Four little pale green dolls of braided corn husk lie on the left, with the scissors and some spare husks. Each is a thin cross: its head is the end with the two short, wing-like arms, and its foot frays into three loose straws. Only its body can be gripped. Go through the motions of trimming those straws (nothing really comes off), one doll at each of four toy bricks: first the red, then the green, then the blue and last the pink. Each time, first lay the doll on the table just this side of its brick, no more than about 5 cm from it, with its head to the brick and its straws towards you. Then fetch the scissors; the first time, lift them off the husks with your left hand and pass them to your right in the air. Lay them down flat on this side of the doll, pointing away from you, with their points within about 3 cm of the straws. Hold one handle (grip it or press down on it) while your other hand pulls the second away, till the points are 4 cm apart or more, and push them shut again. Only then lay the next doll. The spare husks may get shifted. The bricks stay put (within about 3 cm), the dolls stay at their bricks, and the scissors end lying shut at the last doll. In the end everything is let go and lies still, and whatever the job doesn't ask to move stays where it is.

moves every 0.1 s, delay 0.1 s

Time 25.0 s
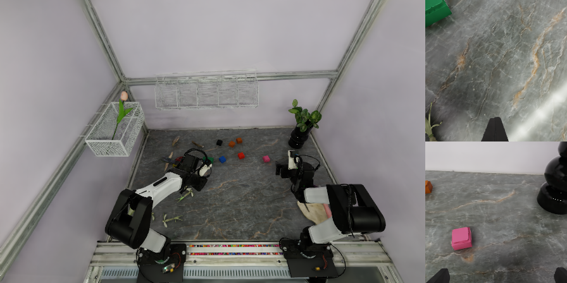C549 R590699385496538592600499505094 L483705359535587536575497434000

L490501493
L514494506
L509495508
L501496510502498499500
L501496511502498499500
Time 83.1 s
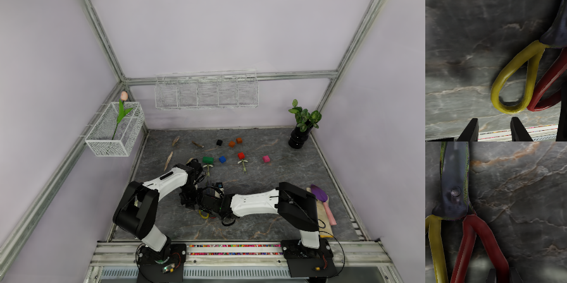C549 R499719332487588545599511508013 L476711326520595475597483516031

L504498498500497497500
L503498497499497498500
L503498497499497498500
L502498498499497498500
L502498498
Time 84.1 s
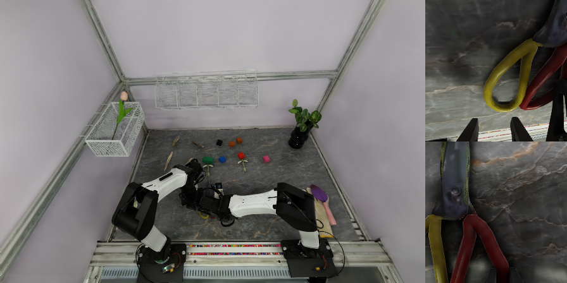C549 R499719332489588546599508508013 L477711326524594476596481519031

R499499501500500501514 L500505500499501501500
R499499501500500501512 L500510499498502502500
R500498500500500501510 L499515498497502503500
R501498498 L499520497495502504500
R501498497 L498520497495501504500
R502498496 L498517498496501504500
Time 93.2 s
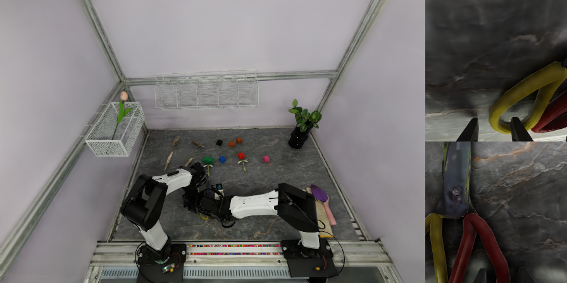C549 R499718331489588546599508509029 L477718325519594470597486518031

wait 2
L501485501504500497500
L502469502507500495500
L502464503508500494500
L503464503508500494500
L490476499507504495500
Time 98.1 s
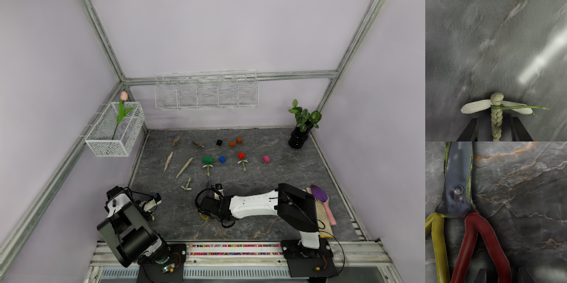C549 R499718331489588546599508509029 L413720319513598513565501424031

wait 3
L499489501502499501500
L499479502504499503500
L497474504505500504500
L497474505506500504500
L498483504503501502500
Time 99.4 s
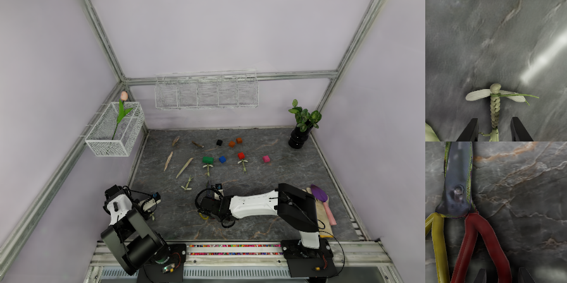C549 R499718331489588546599508509029 L413715319511598514565503424031

L499510502499501499500
L499510502
L499507502500501500500
L499505502
L499503502
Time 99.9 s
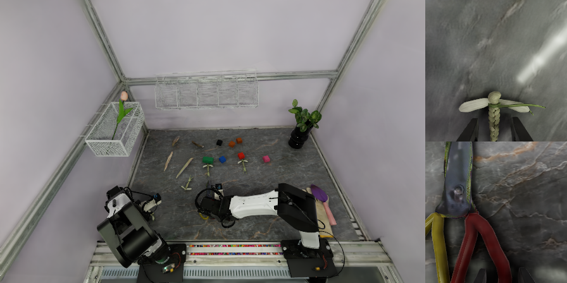C549 R499718331489588546599508509029 L413719319513598512565500424031

L499501502
hold
hold
hold
L500501500500501500491
L500502500500501500491
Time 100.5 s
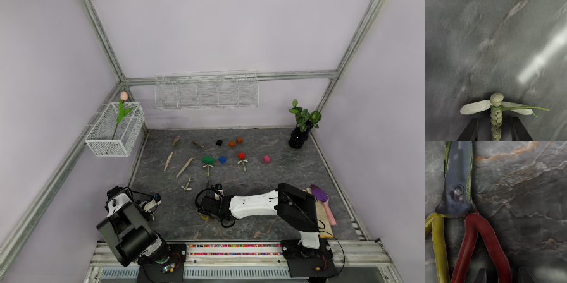C549 R499718331489588546599508509029 L413720319513598512565501424030

L500502500500501500481
L500501500500501500485
L500500500500501500493
hold
hold
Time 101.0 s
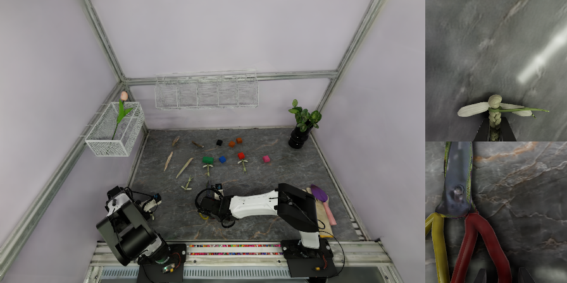C549 R499718331489588546599508509029 L413720319513598512565501424010

hold
L499490501502501502500
L499480502504500503500
L499476502505500504500
L498476503505500503500
L506480509503498501500
L516482514501495500500
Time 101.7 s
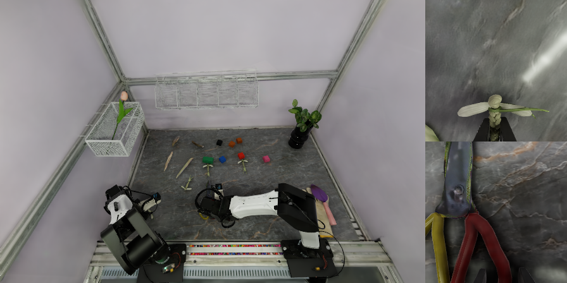C549 R499718331489588546599508509029 L413715320509598515564506424010

L534478527501489499500
L545474535501482499500
L554473543500474498500
L557475546499468497500
L557480549499463497500
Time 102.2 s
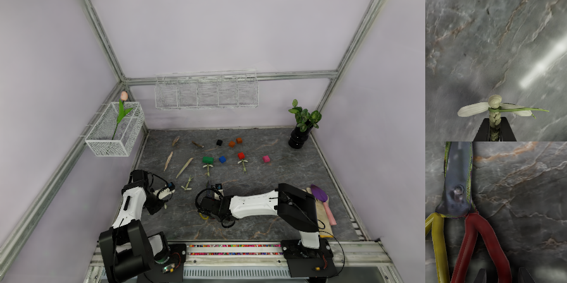C549 R499718331489588546599508509029 L432709331510598514565504424010

L557484550499461497500
L557487553501461498500
L558488557503461498500
L559490560504462498500
L560492560505463497500
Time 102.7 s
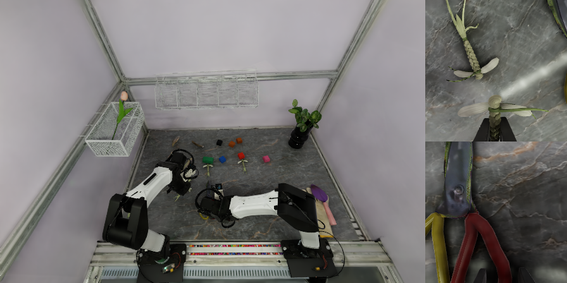C549 R499718331489588546599508509029 L459705348507599511585500447010

L561494560505464497500
L561496558505465497500
L562499558505467497500
L560502554504468497500
L557508551503469497500
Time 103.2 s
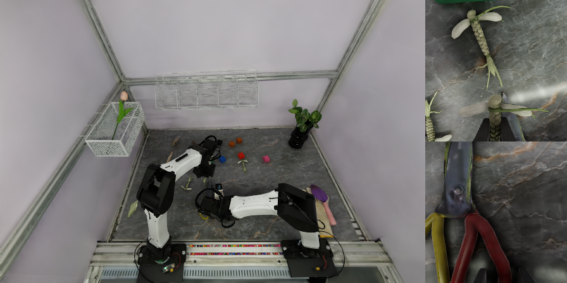C549 R499718331489588546599508509029 L488707370505599516597499477010

L554512547502470498500
L541518537501475499500
L529522527500479501500
L510519513498485502500
L501514507499489503500
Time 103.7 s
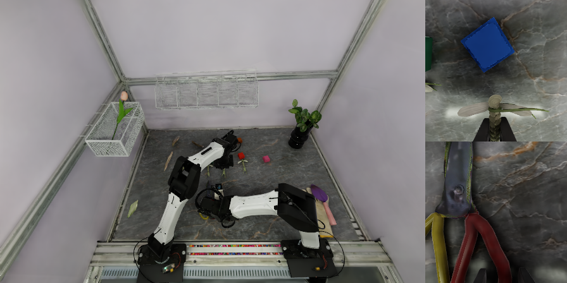C549 R499718331489588546599508509029 L510715385503598518600496502010

L495509503499492503500
L496506505501494502500
L496505506501495502500
L497505506501496502500
L497503507502497502500
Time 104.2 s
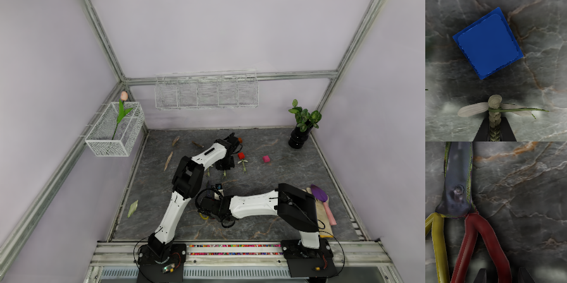C549 R499718331489588546599508509029 L510719385501599515600498508010

L497501507502497501500
L498499507502497501500
L498499507502497501500
L499499507502497501500
L498499506502497501500
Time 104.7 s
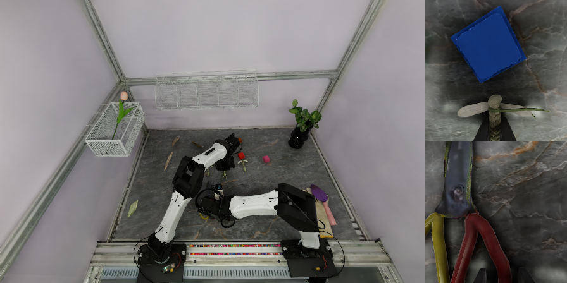C549 R499718331489588546599508509029 L510720385500599515600499508010

L498500503
L498500501
hold
hold
hold
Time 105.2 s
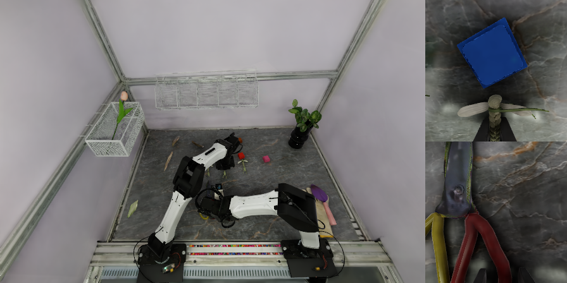C549 R499718331489588546599508509029 L509719386499599516599499511010

R500501500500500500495
R500502500500500500495
R500502500500500500472 L500501500500501500522
R501502500500500500475 L500501500500500500522
R501502500500500500488 L500500500500500500513
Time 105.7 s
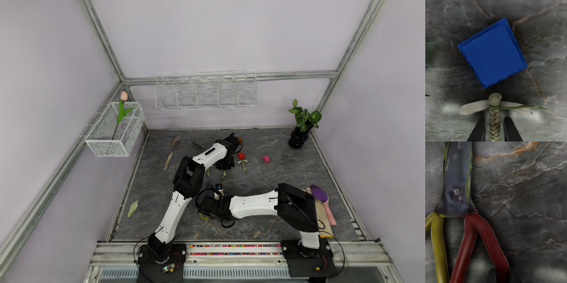C549 R499718331489588546599508509013 L509719386499599516599499511025

R501502500500500500488
R501502500500500500488
hold
R499490500501500506490 L501482501503500498500
R498478501502500512490 L502464503506500496500
R506471501501500514490 L502457503507501496500
R511464502501499516490 L502450504508500495500
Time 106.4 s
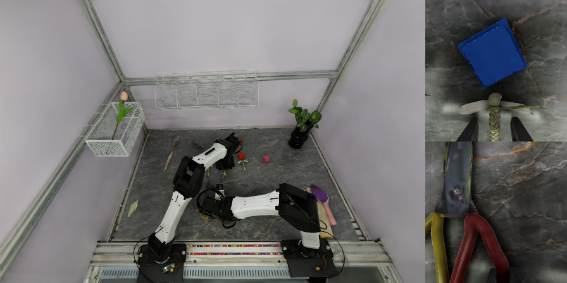C549 R500718331486587547599511509012 L509718386499599517599499511031

R523463505501499515490 L500452494505500494500
R537466507501499511490 L498458483501500494500
R541487506501498503490 L494461460494500493500
R539505505501497497490 L491464440488501491500
R523515502500497493490 L489470423483501489500
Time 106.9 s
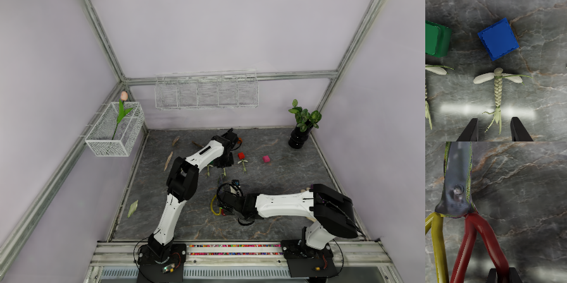C549 R516711332481586547598519506012 L507707381503598517599495511031

R511516500500497491490 L489474416482500487500
R499508502500497495490 L492484412480500486500
R496506502501498497490 L494492410479500486500
R494499504501498500490 L495501413479500486500
R495499502 L496507416480499485500
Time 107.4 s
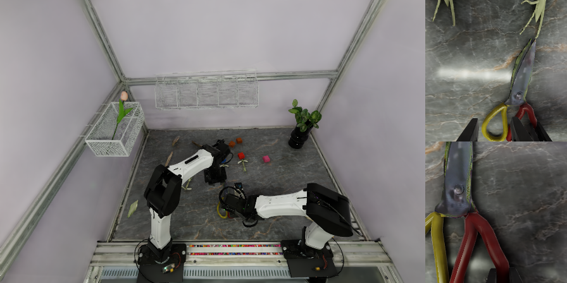C549 R522719332489588546599509507012 L499703349512599493599489514031

R496499502 L501512435484499486500
R497498500 L507515451488499487500
R497498500 L513512474494499489500
R498498500 L515509487497499492500
R498498500 L514500496500499493500
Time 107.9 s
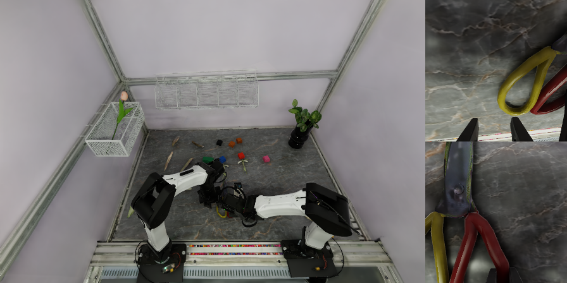C549 R521719332488588546599509508012 L496712327519595474597485517031

R498498500 L510497497500499494500
R498498500 L506497496499499496500
R498499500 L503497494498500497500
R498499500 L503497493498500497500
R498499500 L503497493498500497500
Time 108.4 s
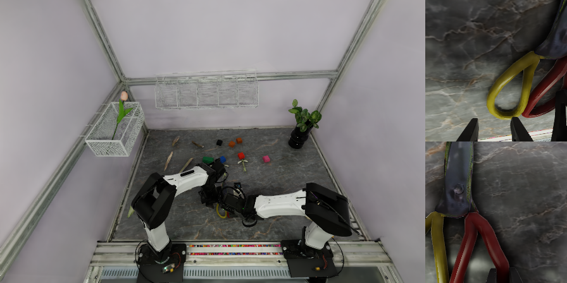C549 R521719332488588546599508509012 L498712328523595477597481517031

L502497493498500497500
L502496496
L502495498
L501496500
L500498500
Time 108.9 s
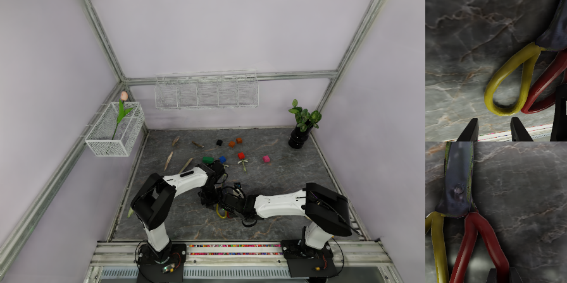C549 R521719332488588545599509510012 L499712326525593474596479518031

hold
hold
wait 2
R500499501501500500514 L500505500499501502500
R500499501501500499512 L500510499498501503500
R500499500500501500510 L500515498498502504500
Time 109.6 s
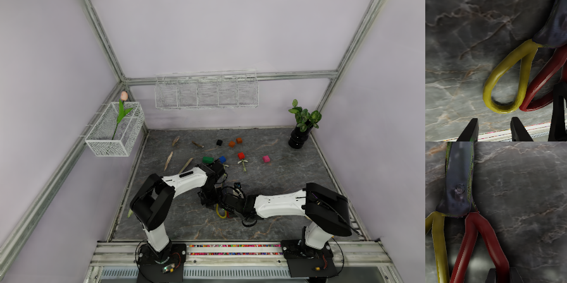C549 R520718332488588545599509510018 L499711326525593474596479518031

R502500498500502499500 L500520499497502504500
R505501496500503499500 L499521499497501505500
R505501495500503498500 L498519500497501504500
R505502496500503498500 L497516500498501504500
R504503496 L497514500498501504500
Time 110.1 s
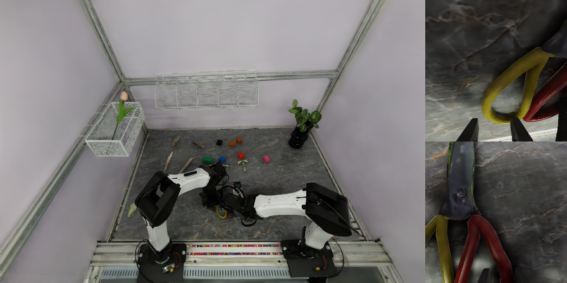C549 R520718332488588546599510507024 L500715326523593472597481517031

R504503497 L497511500499501504500
R504503497 L497510500499501503500
R504503497 L497508500499501503500
R503503497 L497508500499501503500
R504503497 L496508500499500503500
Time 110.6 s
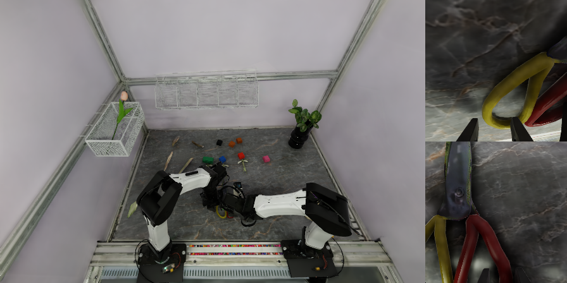C549 R520718332488588546599511505024 L500717326522593471597482517031

R503502497 L497507500
R503502498 L498504501
R503502499 L498502501
R502501499 L499501500
R502501499
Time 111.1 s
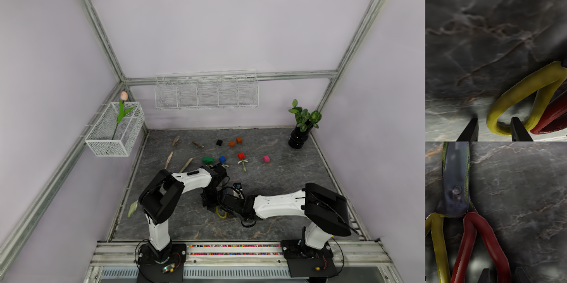C549 R520718332489588546599509506024 L499719326520593470597484517031

R501501499
hold
hold
R501501500500500500476 L500500500500500500469
R501501500500500500476 L500500500500500500469
R501501500500500500488 L500500500500500500489
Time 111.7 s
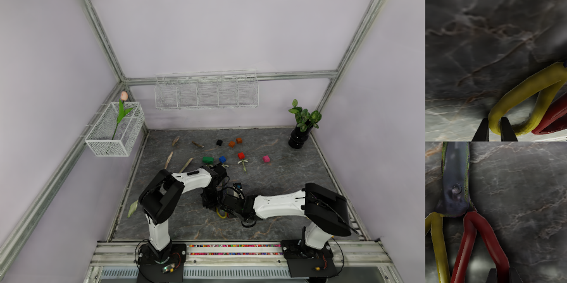C549 R521718332490588546599509506012 L499719326520593471597485517011

R501501500500500500488 L500500500500500500492
R500501500500500500488 L500500500500500500492
L500500500500500500492
R503500501500496500490
R505499503500492500490
R510499508500483500490
R513499511499476500490
R514499514499471500490
